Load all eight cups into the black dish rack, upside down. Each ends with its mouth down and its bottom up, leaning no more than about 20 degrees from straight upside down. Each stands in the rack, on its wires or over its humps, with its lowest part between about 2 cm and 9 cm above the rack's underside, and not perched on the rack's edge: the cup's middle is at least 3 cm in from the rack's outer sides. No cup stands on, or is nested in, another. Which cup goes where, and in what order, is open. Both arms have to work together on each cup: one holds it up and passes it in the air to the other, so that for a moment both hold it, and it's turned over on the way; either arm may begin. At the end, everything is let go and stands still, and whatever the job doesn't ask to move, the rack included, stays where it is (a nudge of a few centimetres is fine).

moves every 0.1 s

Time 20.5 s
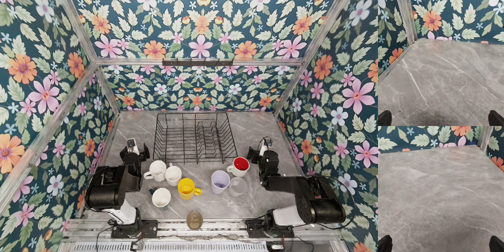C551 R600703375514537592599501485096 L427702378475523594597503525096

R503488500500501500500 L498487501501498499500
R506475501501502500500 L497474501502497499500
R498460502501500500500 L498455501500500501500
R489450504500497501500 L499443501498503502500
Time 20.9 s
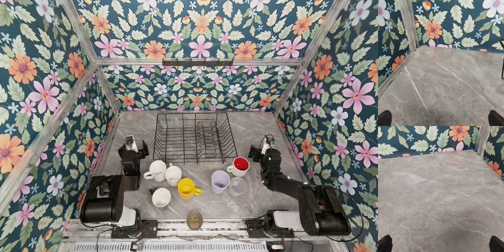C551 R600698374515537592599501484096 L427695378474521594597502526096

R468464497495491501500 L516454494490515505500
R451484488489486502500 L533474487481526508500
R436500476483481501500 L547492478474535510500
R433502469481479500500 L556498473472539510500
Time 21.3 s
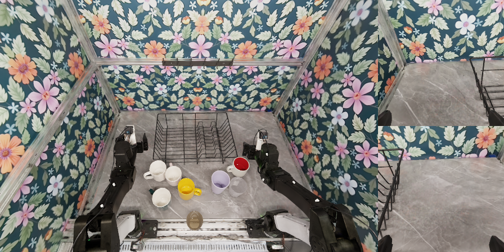C551 R584687372498541591600501502096 L435673376495523597599510503096

R433497464481478499500 L558495467472541507500
R436494460482478498500 L559491461473542505500
R439497456481477496460 L557491458473541501500
R441501452480476494460 L554491454474540498500
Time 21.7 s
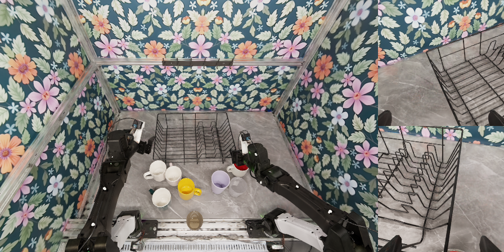C551 R560684361476555580596500529066 L451663367528542586592513464096

R444501449479476491460 L545497458477533496500
R446501447479475490474 L536502463480527494500
R449502445480475487484 L524508471485518495500
R452503443480475486500 L515507480490511497500
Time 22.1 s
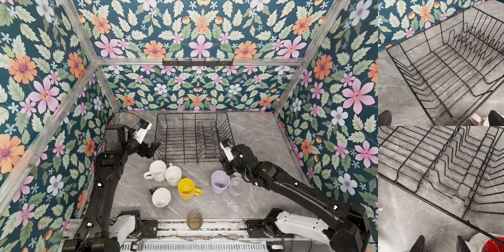C551 R540682346461570559582498557031 L460662359548553570581502442096

R455501440481475484500 L508504487495506498500
R457498440483476484500 L505500492497504499500
R460501436483477482500 L504498495499503499500
R463505434482478480500 L503497496
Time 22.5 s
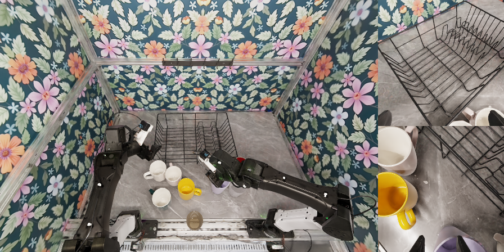C551 R521681328458584535561497579031 L461663356551555566580499440096

R471515431479482477500 L502497498
R479523430478486474500 L501497499
R490531434478492471500 L500498500
R498533438479497470500
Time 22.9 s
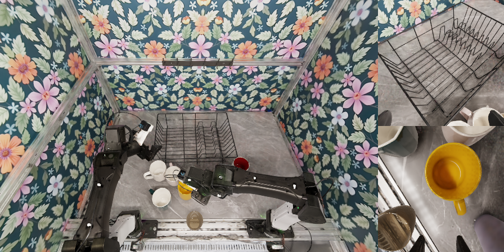C551 R508688308476596511545501589031 L462662356552555565579499438096

R506528452484502473500
R510521462488504477500
R513509477492504485500
R512501487495504491500
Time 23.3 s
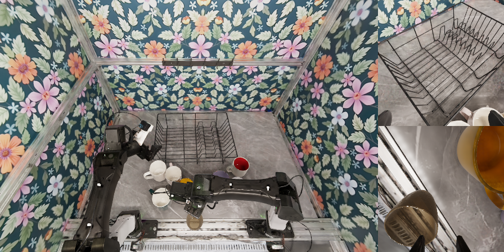C551 R507696298494600501546502589031 L462662356552555565579499438096

R511497493497503494500
R508496495498502495500
R507496496499502496500
R506497496499501496500
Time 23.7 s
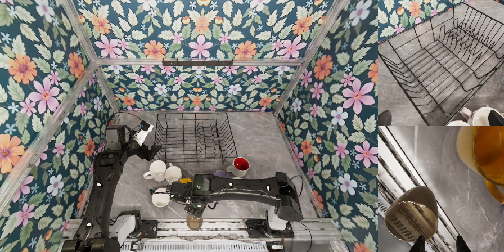C551 R508696297496600500547502588031 L462662356552555565579499438096

R506499497499501497500
R504500497
R503501498
hold
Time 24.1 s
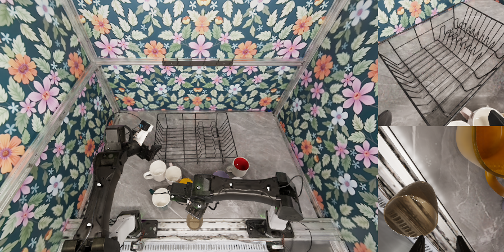C551 R510695296498600499548502588031 L462662356552555565579499438096

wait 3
R501511496500499500500
R502522492
R502534493
R500539496
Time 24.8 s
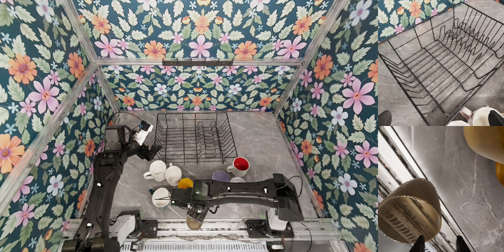C551 R512702294501600498547501588031 L462662356552555565579499438096

R495535501
R493532502501500503500
R493521503501500503500
R494512502501500503500
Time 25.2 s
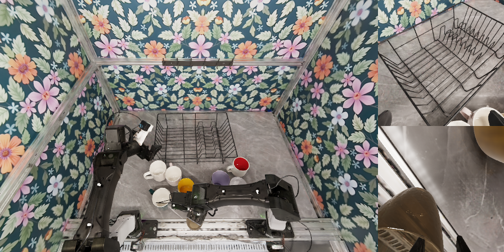C551 R511710294501600498547501588031 L462662356552555565579499438096

R496506502500500503469
R498504502500500502469
R501504502500500501489
R501504502
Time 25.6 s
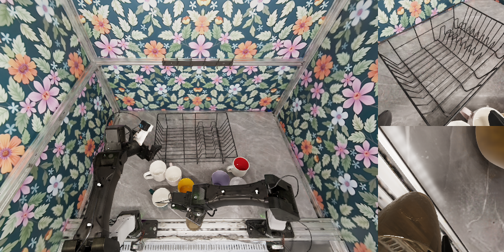C551 R510711294499600498547502588004 L462662356552555565579499438096

R501503502
R501502501
R502502501
R502502501
R502492502499498502497 L505499499495499495500
R502481504498497503497 L510498499490498490500
R501469512497491512497 L518495497481497482500
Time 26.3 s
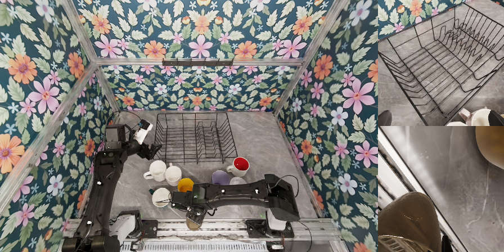C551 R510710294498600497546503589004 L462662357553555564580493440096

R502457520496484521497 L526493494473496476500
R502445527500477531497 L532493491465495471500
R499442529504472536497 L535494488459493470500
R496445528511468537497 L535495485454492470500
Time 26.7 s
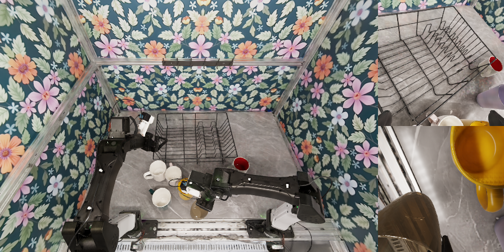C551 R514696304474596495530513594004 L470658357563558551577458452096

R492448527516467537497 L535495483452491471500
R492450528522467535497 L534495482450490473500
R491449529527467535497 L534495482448490475500
R490447530533468533497 L534495482447490478500
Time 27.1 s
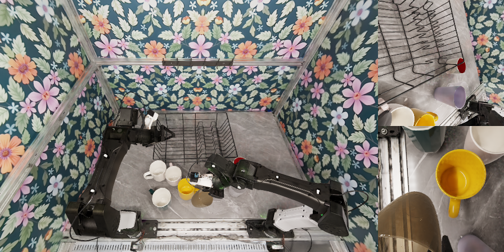C551 R516686313450586499506504600004 L479655356573559535567429479096

R491446531537469531497 L534494482446489480500
R491446531541471528497 L533494481445489483500
R492446532544473526497 L532493480444489484500
R494445531547475523497 L531493480443489487500
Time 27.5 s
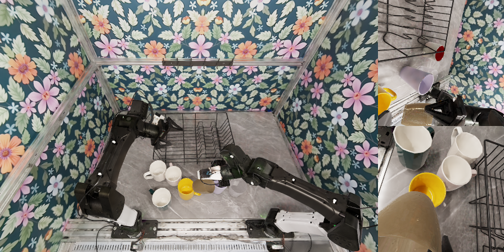C551 R517673324428569513484466593004 L490650356581557513552419527096

R495444531549476521497 L531494480442489489500
R497442530551478519497 L531493480441489492500
R498442529553480516497 L530492480441489494500
R499443527555482513497 L528492480442489496500
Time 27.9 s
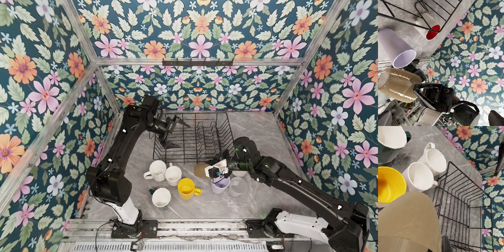C551 R519663334418551525476429566004 L500647355585552495542439567096

R501442527556483511497 L526492480444490498500
R502443524554485509497 L521493480452492499500
R504445522553488507497 L517494482459493500500
R502452515545490505497 L510496483470495501500
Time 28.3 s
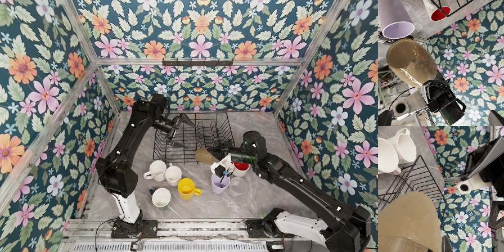C551 R521653343412534534474407527004 L506646355587547484535467588096

R501459510538492504497 L506497486478497500500
R500467505527494504497 L503499487484499500500
R499474501519495504497 L503500489487500500500
R499479499513497503497 L503500490489500500500
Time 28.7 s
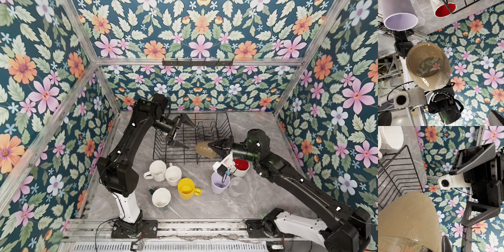C551 R521648345411527536474404506004 L506645354587546482533474591096

R499482499510497503497 L503500490490501500500
R500484499508498503497 L502500491492501500500
R500484499507498504497 L501500493494501500500
R500485500506499503497 L500500496497500500500
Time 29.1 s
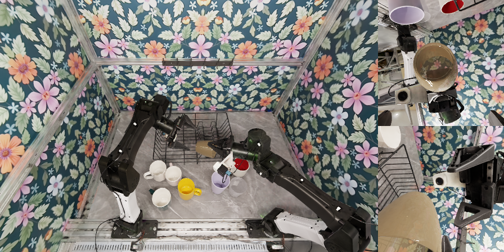C551 R521647345410524536475403501004 L507645352587544478533481592096

R500488499504500503497 L500500498
R500491499503500502497
R501493499
R501496499
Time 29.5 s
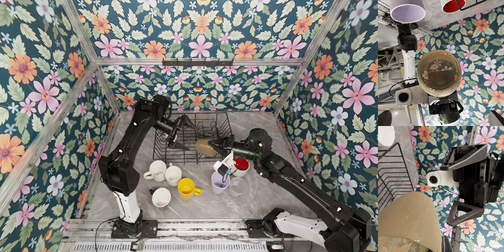C551 R521645345409521536476403498004 L507645352587544477533482593096

R500498499
hold
hold
hold
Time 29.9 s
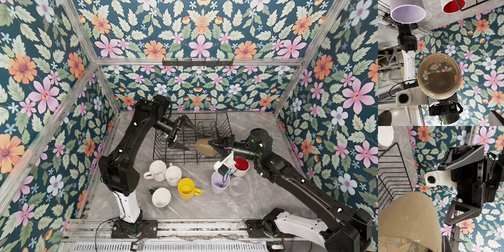C551 R521644345409521536477403497004 L507646352587544477533482593096

hold
hold
hold
L509509497501501498500
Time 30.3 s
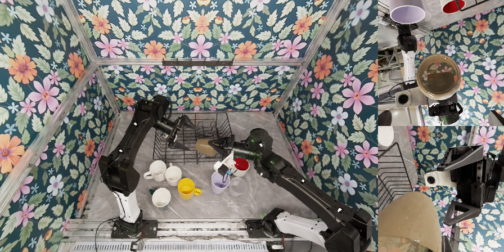C551 R521644345409521536477403497004 L507646352587544477533482593096

L518520494501502497500
L528521492501501497500
L534513496503500498500
L534505501505498497500
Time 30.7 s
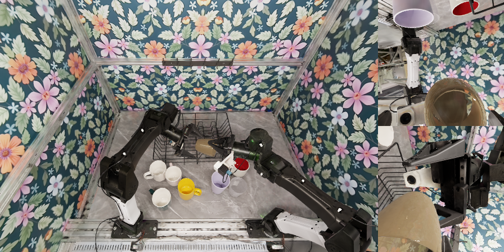C551 R521644345409521536477403497004 L514654347586543473536486592096

L531503504505497498500
L519502507504496499500
L509500510504496500500
L502499510504497500500
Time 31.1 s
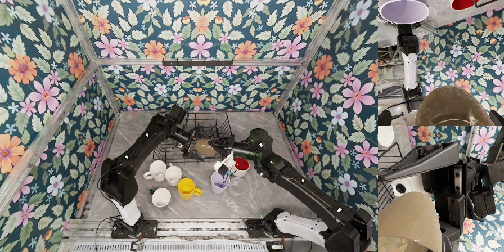C551 R521644345409521536477403497004 L522655345587541473536484592096

L500499508504497500500
L499499506503498501460
L499499505503498501460
L498499504502499501460
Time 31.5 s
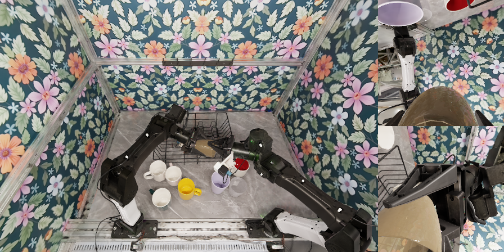C551 R520644344409521534477403498004 L523655347587542475535482592068

R502499503 L498499501501499501460
R501499503 L498499501501499501460
R501499502 L498499501501499501460
R501499502 L498499501
R501500503 L499499501
R501500503500501500527 L499499502
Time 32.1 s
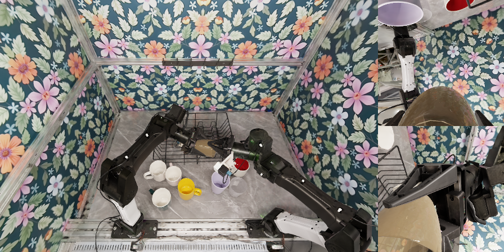C551 R520644344409521535477403497008 L522655347587542476535482592068

R501500502500501500527 L499499502
R501500501500501500518
R498500497 L502497500
R497500496 L502496499
